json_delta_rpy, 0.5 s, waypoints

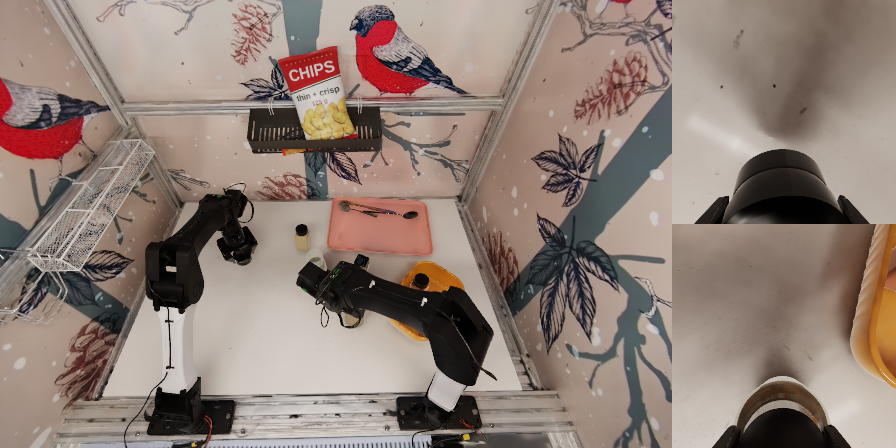R 254 -106 117, 41 -28 -87, -47 -88 6, 41. L 444 249 62, 1 0 -100, 57 -82 1, 56. Camera -124 -55 883, 65 0 -76, -2 -100 -1

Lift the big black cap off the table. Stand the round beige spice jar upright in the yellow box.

{"right": {"position": {"x": 29.7, "y": -26.3, "z": 86.9}, "rotation": {"roll": 3.4, "pitch": -4.4, "yaw": -5.0}, "grip": 0.31}, "left": {"position": {"x": -70.5, "y": -42.7, "z": 56.8}, "rotation": {"roll": -0.5, "pitch": 1.9, "yaw": 25.0}, "grip": 0.45}}
